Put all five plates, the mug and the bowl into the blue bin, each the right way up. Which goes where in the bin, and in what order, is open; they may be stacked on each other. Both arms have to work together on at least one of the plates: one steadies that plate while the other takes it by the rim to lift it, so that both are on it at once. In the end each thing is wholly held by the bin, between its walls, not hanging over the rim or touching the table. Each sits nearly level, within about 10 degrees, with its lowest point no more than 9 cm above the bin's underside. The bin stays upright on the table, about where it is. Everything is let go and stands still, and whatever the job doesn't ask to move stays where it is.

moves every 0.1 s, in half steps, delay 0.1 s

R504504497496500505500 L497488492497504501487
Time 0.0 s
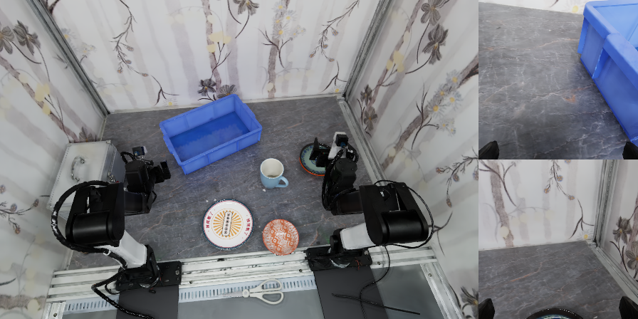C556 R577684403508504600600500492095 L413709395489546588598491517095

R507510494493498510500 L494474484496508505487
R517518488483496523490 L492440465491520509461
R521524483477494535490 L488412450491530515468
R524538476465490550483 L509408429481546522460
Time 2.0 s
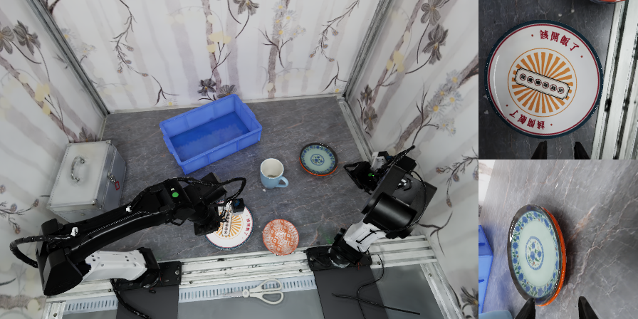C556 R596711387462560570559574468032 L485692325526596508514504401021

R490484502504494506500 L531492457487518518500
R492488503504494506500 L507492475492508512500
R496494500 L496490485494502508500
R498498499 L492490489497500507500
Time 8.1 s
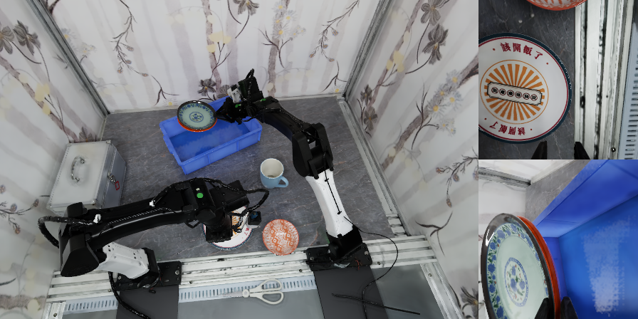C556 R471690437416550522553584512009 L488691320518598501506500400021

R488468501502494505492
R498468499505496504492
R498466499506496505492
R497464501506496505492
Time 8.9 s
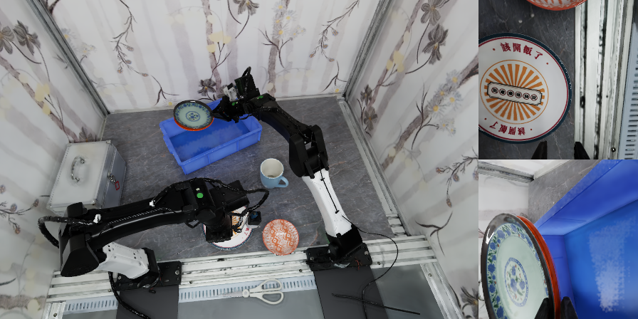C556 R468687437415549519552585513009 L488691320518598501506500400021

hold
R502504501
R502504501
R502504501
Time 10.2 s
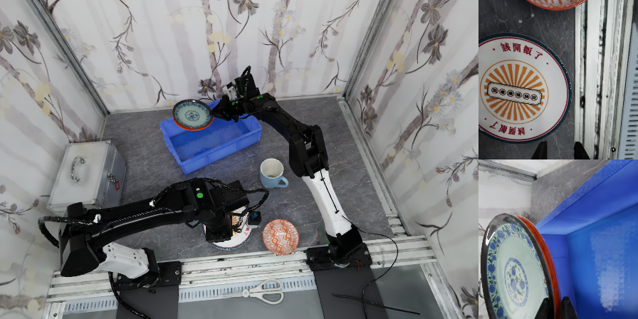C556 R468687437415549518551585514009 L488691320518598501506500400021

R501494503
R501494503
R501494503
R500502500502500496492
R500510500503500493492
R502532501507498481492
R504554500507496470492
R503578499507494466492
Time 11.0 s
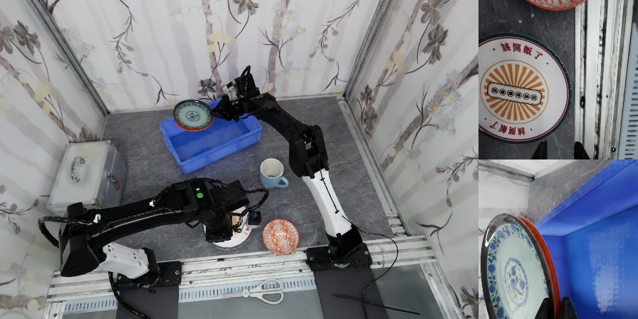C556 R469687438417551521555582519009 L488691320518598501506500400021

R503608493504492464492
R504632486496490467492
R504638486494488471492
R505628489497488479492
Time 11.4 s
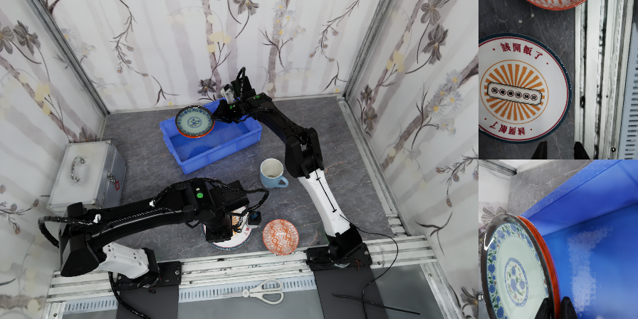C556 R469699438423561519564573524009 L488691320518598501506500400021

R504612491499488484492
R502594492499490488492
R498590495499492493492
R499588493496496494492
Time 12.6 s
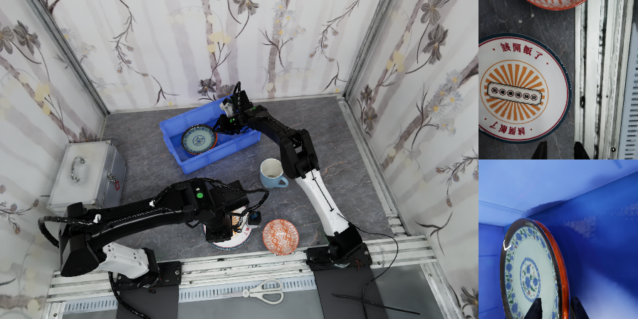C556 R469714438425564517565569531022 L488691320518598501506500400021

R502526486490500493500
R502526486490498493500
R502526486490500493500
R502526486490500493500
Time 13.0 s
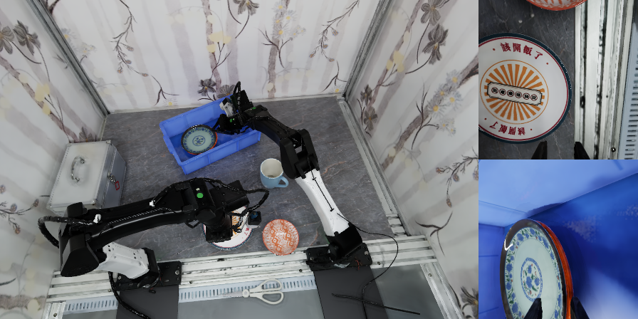C556 R469713438425563518565569531022 L488691320518598501506500400021

R506536483488500492500
R506536483488500492500
R506536483488500492500
R506536483488500492500
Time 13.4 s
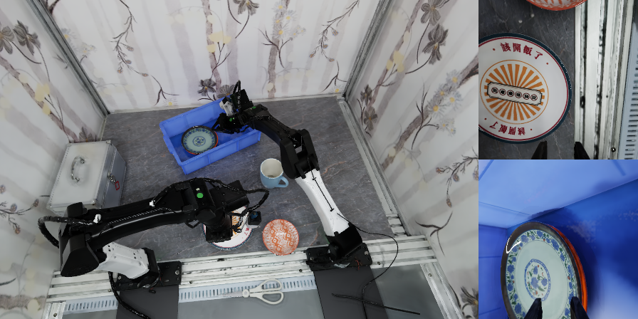C556 R469713438425563518565569531022 L488691320518598501506500400021

R505534485488500492500
R503528488491500496500
R503520495495500497500
R502504501
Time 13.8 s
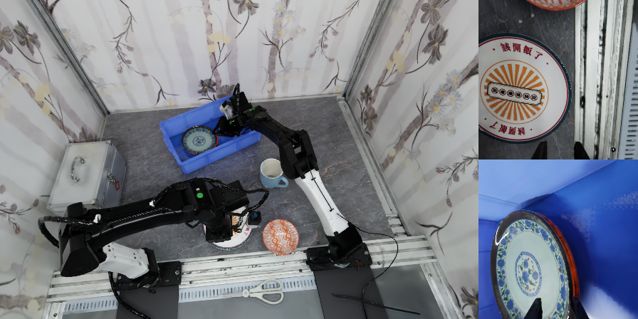C556 R469717436427566514567568528022 L488691320518598501506500400021

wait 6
R503496504
R505496504
R510492507
R514490507
R516478508
R522470510
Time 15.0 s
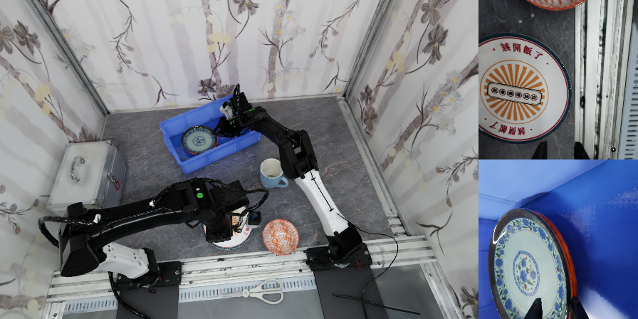C556 R470717436426566513567569528022 L488691320518598501506500400021

R519444511501504503500
R511418510504506506500
R506382501503508512505
R503342493503508517505
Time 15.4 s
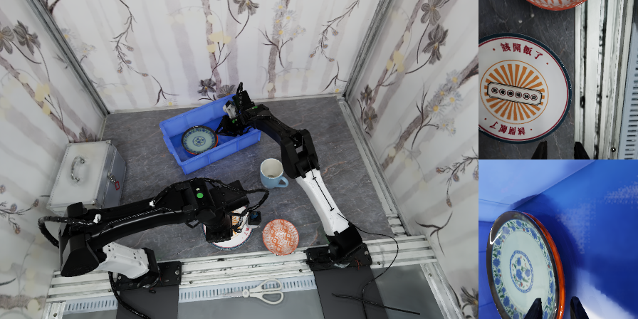C556 R472717437427567513568569523023 L488691320518598501506500400021

R507316470504496520506
R512310446506484520500
R524348407504464515500 L501506498
R535394375500448509500 L501512498
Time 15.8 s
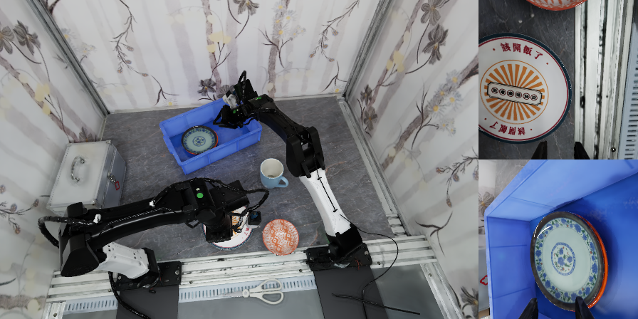C556 R473694432421561511561574527028 L488691320518598501506500400021

R540440349501430503500 L501526494
R543466334502420501500 L500542491
R544482326504414500500 L495562487
R545486320506412501500 L498568486
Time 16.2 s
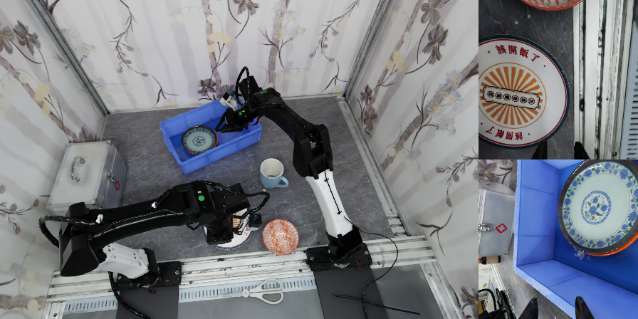C556 R478691412423562484550574545028 L488696318518598501505500400021

R547488321508412502500 L501570487
R544490322507412503500 L507568490
R547500334509418504500 L508564493
R554510348508424506500 L507560494
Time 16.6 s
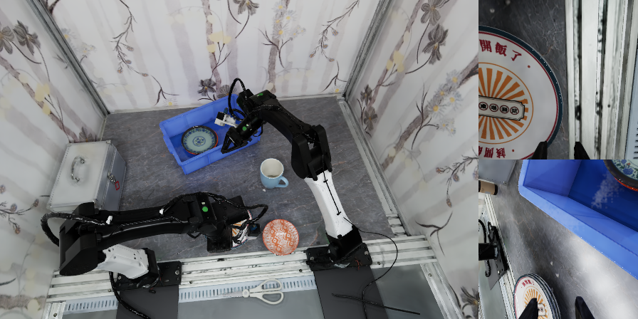C556 R483696390436564457529572564028 L488706316517598500504499400021

R555516373508434506500 L505548498
R553516397511444505500 L504536500
R544508426512456503500 L503524504
R538498443510468502500 L498518504
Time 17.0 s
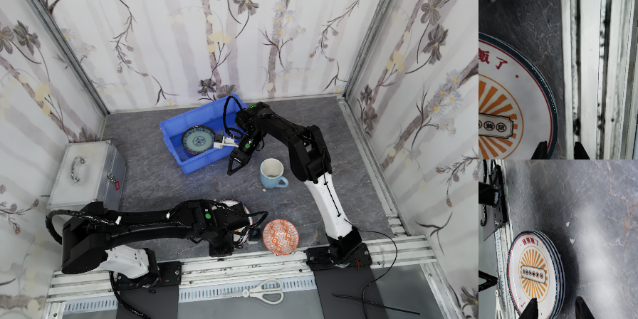C556 R488702376448563443510571569028 L489711315519598500505499400021

R526484464508478502500 L495514502
R522476473504486500500 L490514502
R516472479503490499500 L488514501
R516470479501494498500 L490512502
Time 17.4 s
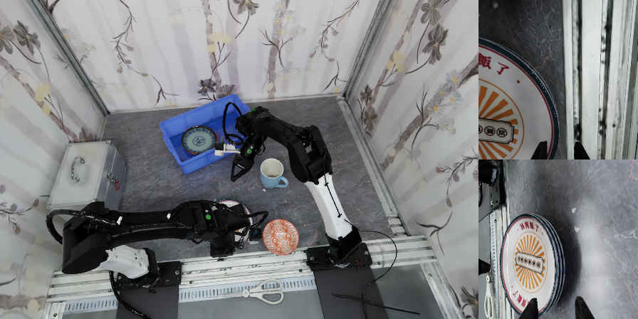C556 R491705372452564441502569573028 L490711315520598500505499400021

R515470478499494497500 L495508502
R515470478 L497504501
R515474478
R510482483
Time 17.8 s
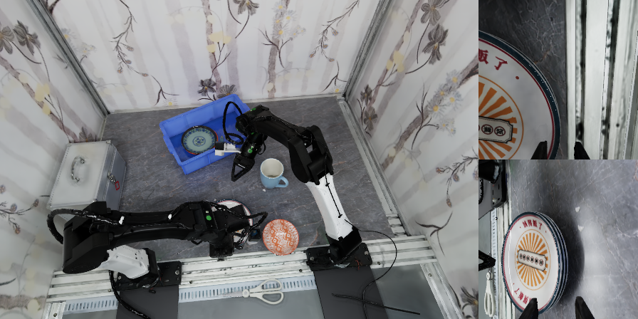C556 R491702371452565441500568574028 L489713315518598501506500400021

R508494488
R505504494
R504508497
R500508500
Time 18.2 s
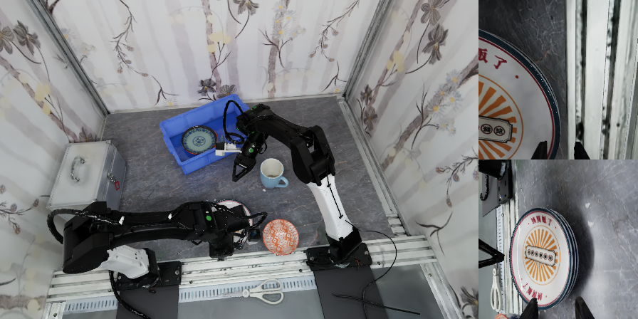C556 R492700370454565439500568573028 L488713315518598501506500400021

R499506502
R499504502
R499504502
R499504502
R499504502
R499504502
R499504502
R499504502
R499504502
R499504502
R499504502
R499504502
hold
L500504500
R500504500 L501510498
R498506499 L499518497
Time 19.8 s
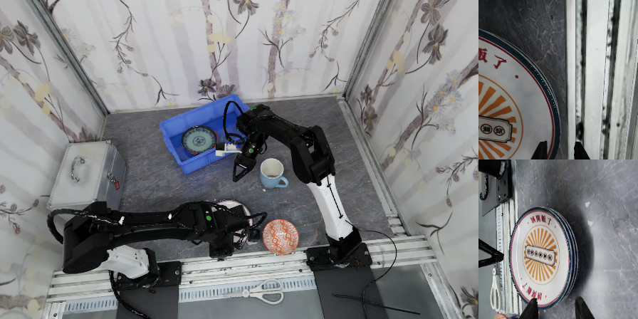C556 R492700370454565439500568573028 L488713315518598501506500400021

R498506499 L501524498
R498508499 L504526502
R498508499 L505524503
R496510498 L508520506501500498492
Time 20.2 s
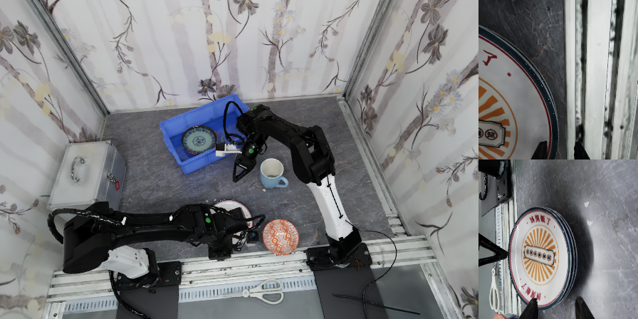C556 R493701370454565439500568573028 L487716315518598501506500400021

R496510498 L506516510501500498492
R496510498 L505514513501500498491
R495510497 L504514515500500500495
R495508497 L500516518
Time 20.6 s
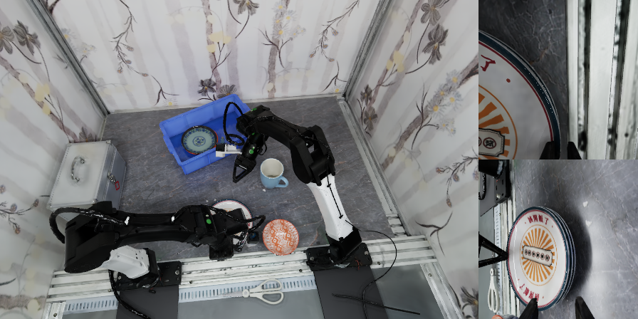C556 R492702370454565440500568573028 L488717315519598502506500400009

R495508497 L500518520
R497508496 L500518520
R497508496 L499518522
R497508496 L498518523
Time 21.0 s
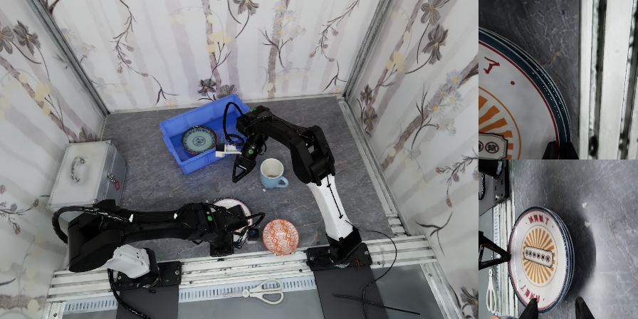C556 R492702370454565440500568574028 L488719318520598501506500400008

R497506496 L497520525
R497506496 L498520523
R498504499 L496520522
R498500499 L496516518
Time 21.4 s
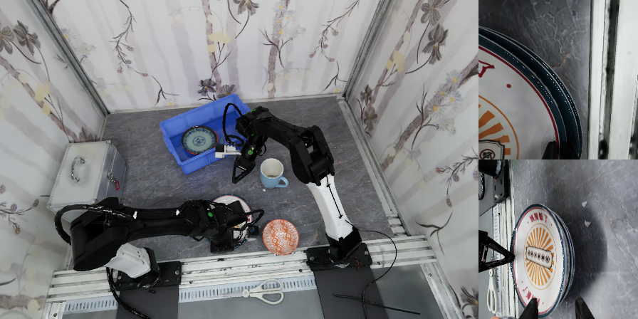C556 R492703369454565439500568573028 L489720320520598500506499400008

L496514514
L495512511
L496512509
L496512509
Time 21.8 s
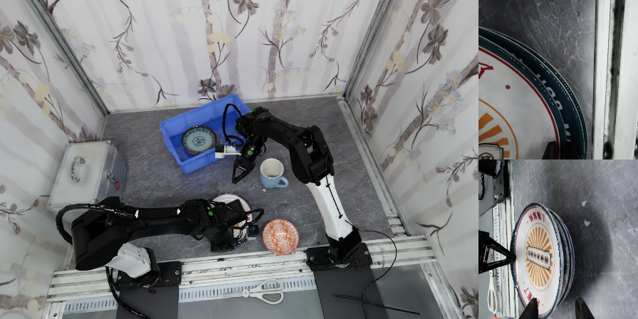C556 R492703369454565439501569573028 L489720321521598500505499400008

L496512509
L496512509
L495510506
L493510506
L489510504
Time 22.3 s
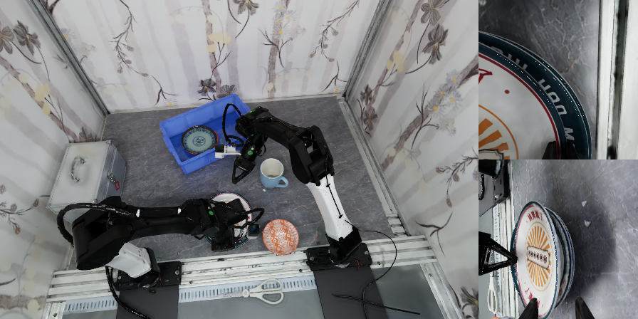C556 R492703369454565439501569573028 L490720322522598501505500400008

L488510503499500506500
L488510501499500506500
L488510501499500506500
L488510501499500506500
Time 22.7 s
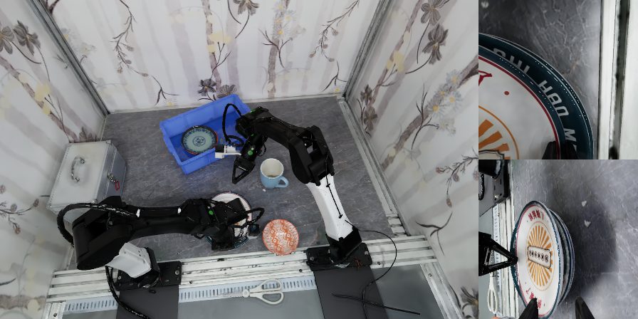C556 R492703369454565439501569573028 L490720322522598501505500400008

L488510501499498506500
R495506496 L489510499499498506500
R492516489 L489510499499498506500
R483532479 L489508499499498506500
R479548470 L489508499499498506500
R474546470 L489508499499498506500
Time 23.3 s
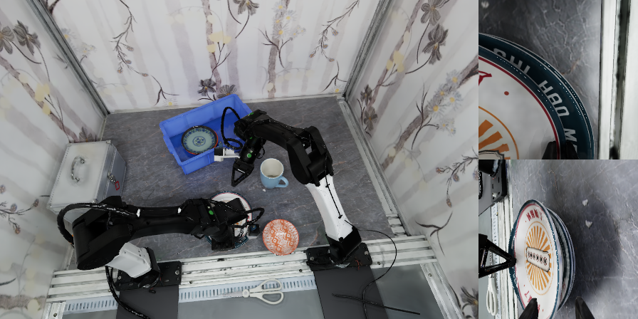C556 R491708366456565437502570571028 L490720322522598501505500400008

R470536475504502506500 L489508499499498506500
R469522486506504507500 L489510499499498506500
R474514490506504507500 L489510499499498506500
R479504497506504507500 L489510499499498506500
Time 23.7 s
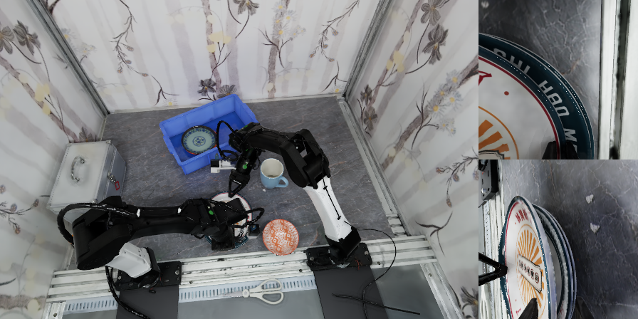C556 R488714361457565437502571571028 L490720322522598501505500400008

R487498500506504507500 L489508499499498506500
R490492502506504507473 L489508499499498506500
R495488502504502506472 L489510499499498506500
R496486505506502507488 L487510499498498508500
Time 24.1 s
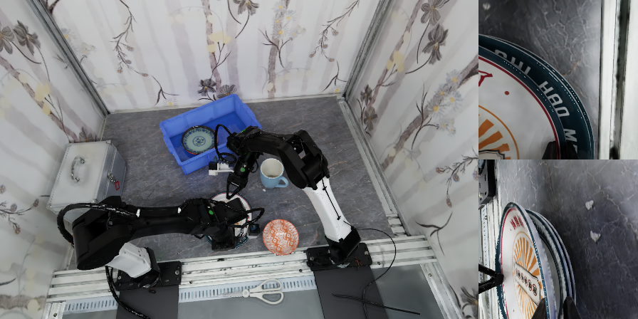C556 R486716360456563436503572570010 L490720322522598501505500400008

R499494513511500505494 L487510500499498506500
R499496513511500505494 L487508500499498506500
R499498513511500505494 L487508500499498506500
R499498511512498503495 L487508500499498506500
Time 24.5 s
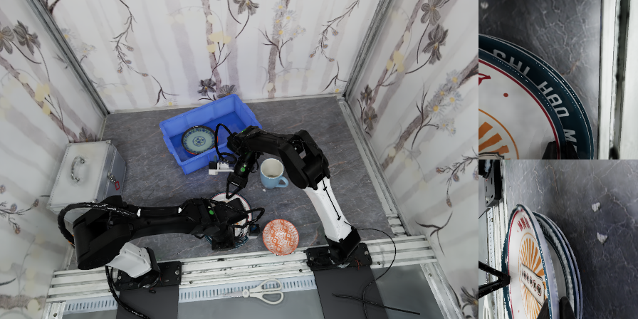C556 R486714359455562436502572569007 L490721322522598501505500400008

R499500511510498502495 L487508500499498506500
R499502511508498502495 L487508499499500506500
R500504509506498501495 L488508497499500506500
R500504509506498501495 L488508497499500506500
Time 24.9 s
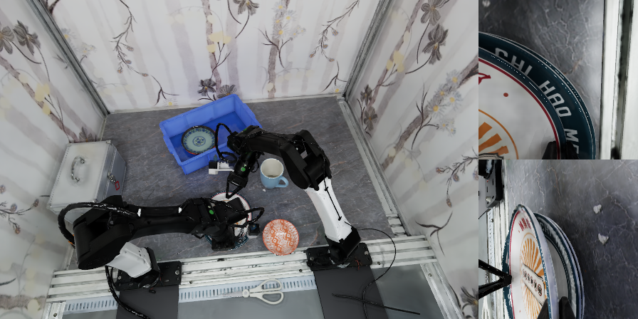C556 R486714359454563437502571570007 L490721322522598501505500400008

R498504508506498501495 L488508497
R498504508506498501495 L488508497
R498504508506498501495 L488508497
R498504508506498501495 L488508497
R497504505505498503495 L488508497
R497504505 L488508497
R497502505 L488508497
R497502505 L488508497
R497502505 L488508497
R497504505 L488508497
R497504505 L488508497
R497504505 L491500496
R497504505 L492492494
R497504505 L495472482
R497504505 L497450468
R497498505 L516426452502502501508
R497494505 L537406440506506492508
R494476504 L567404441516514481511
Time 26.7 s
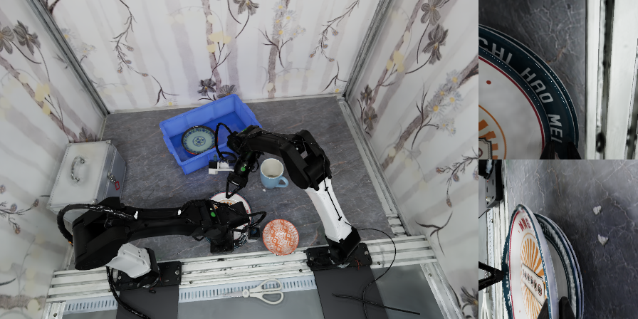C556 R485713360454563437501571570007 L490716317517599501502501400015

R490460502502500501495 L585416447520518476507
R487430500491506500495 L606434462529524472512
R485406495478512499495 L625444475534530465509
R485386504463526498495 L630454486535530463511
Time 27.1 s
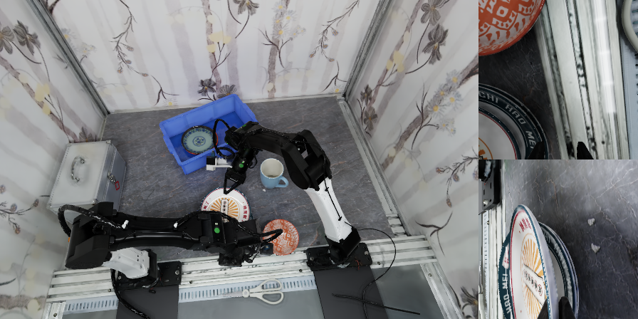C556 R482709364452567443498564577006 L502708309526596510487513402029

R489374506444538496495 L630454491535532463506
R493374523431554496495 L611450495528526464506
R496380542426564498495 L596446494522520466500
R491402566428570504495 L569450495513514473500
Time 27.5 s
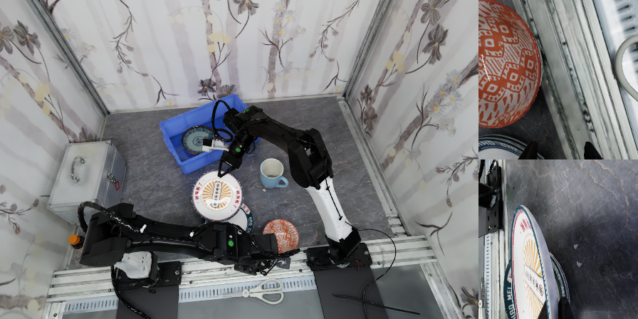C556 R479697375443566452506562578006 L513708308535592518477527407037

R482418580432572508495 L554454494508508477500
R474440594437572512495 L543458494505506480500
R468454605439572518495 L537460493502504481500
R465462612443570522495 L536460490501504483500
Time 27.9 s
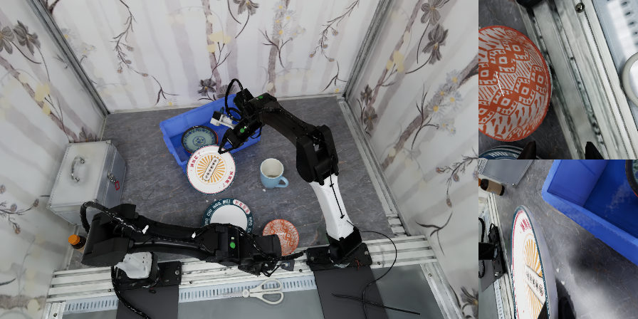C556 R478689397425561474534569564006 L516707308539590521475532409038

R462472619447570524495 L534462489501504485500
R464486624450568523495 L530464492501504485500
R464496629453566520495 L522474495501502489500
R467498622458560520495 L508486497
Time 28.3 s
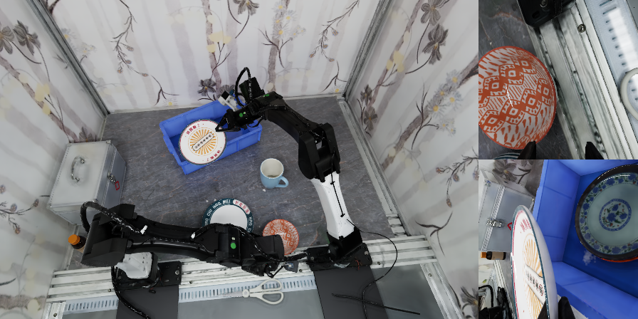C556 R474686420416554500548576543006 L520703307544588520475534409038

R472492611462556520495 L503490499
R479490577466542517495 L501492498
R483490550470528517495 L500492500
R488494516472514513495 L500494500
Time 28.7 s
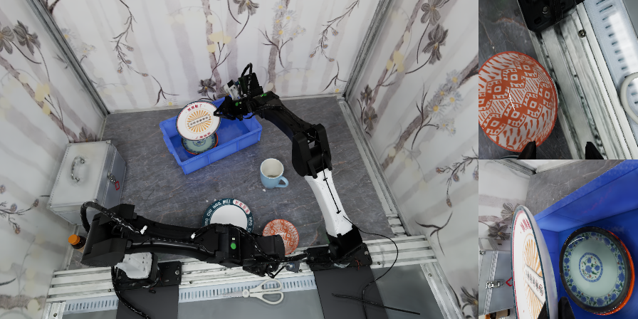C556 R472686437416551520554579527006 L521703307544587520475534409038

R489500495473504511495 L500494500
R490504484474496512495 L500496500
R490506480474494512495
R489506477477492511495
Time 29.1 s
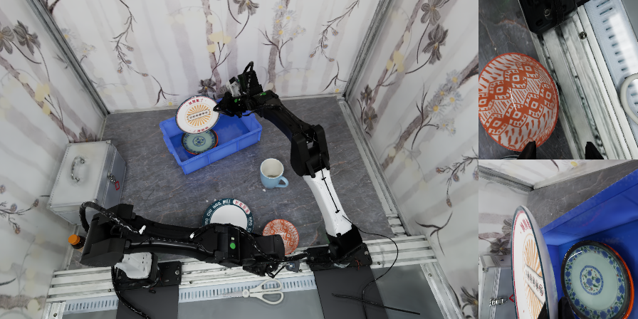C556 R471685441417550525555580522006 L521702307545587520475534409038

R489506477477492511495
R489504477480490510495
R491500478484490510495
R491494476487488509495
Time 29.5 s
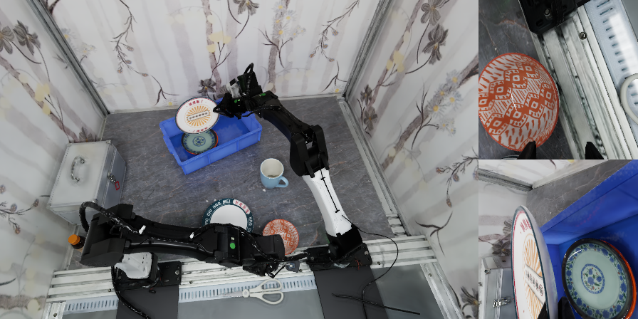C556 R471687441417550523554582517006 L521702307545587520475534409038

R494492480490490506495
R495494482494492504495
R496496489497494501495
R499502493
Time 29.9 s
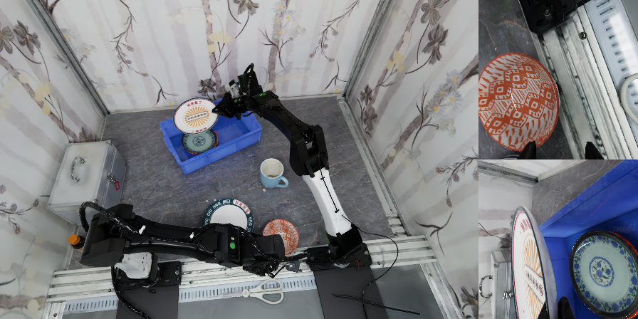C556 R470686439414548518550585515006 L521702307545587520475534409038

hold
R500504500
R500504500
hold
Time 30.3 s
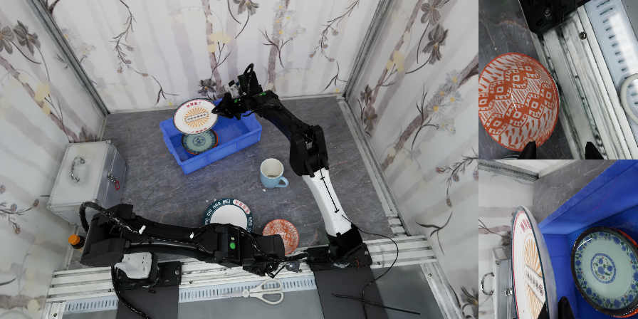C556 R470686438414548516550585514006 L521702307545587520475534409038

hold
hold
hold
hold
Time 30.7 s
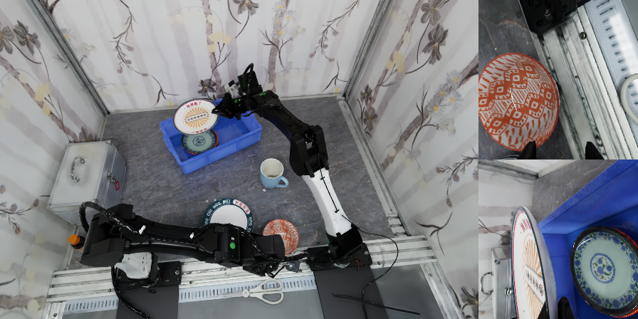C556 R470686438414548516550585515006 L521702307545587520475534409038

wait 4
R501510503 L505508503
R501516503501498498495 L511518505
R499538502503494495495 L522536510
R499558502503488493495 L530556516
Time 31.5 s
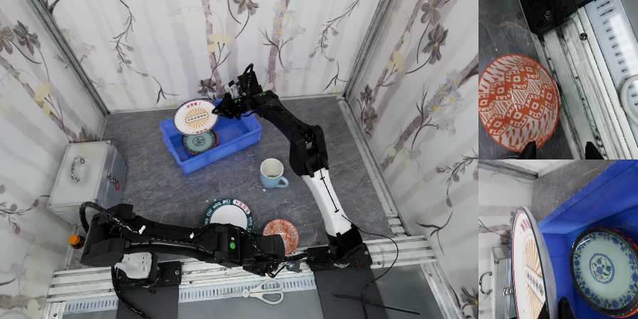C556 R470687438414548516551585517006 L522702307546586520476535409038

R500572500504486491495 L534570518
R500576496503486488495 L531574519
R503574493502490490495 L525562516
R503566495506492492495 L520552514
